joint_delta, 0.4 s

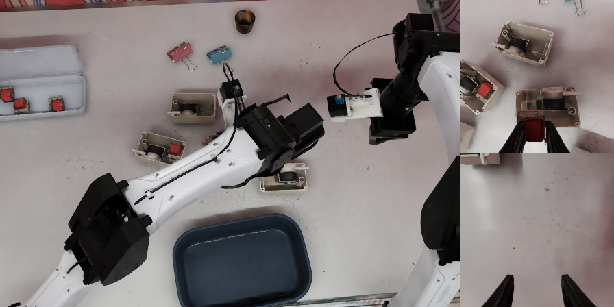R joints -2 116 99 -74 -5 -94, 384 -304 103, -1 9 -100, 100 2 0, 49. L joints -55 137 125 -75 -35 -70, 352 -27 92, 48 31 -82, 34 -93 -15, 20. Camera 10 -15 878, 38 -2 -93, 1 -100 2

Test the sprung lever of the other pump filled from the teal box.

R500499495501502500501 L498519507462476470493
